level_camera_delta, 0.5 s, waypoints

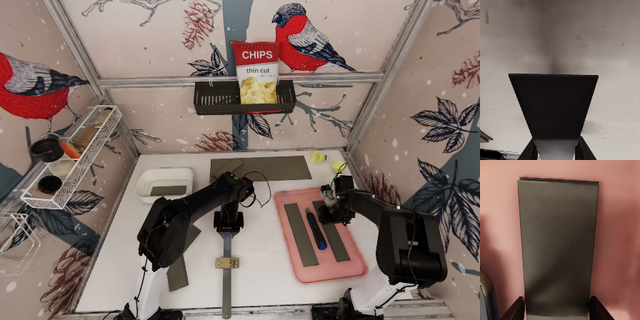R 352 792 401, -2 98 22, 99 0 12, 50. L -51 748 315, -9 96 -26, 99 10 3, 27. Camera 811, -1 73 68, 100 1 0

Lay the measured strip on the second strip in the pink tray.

R499496503502500499489 L500500500500501500486
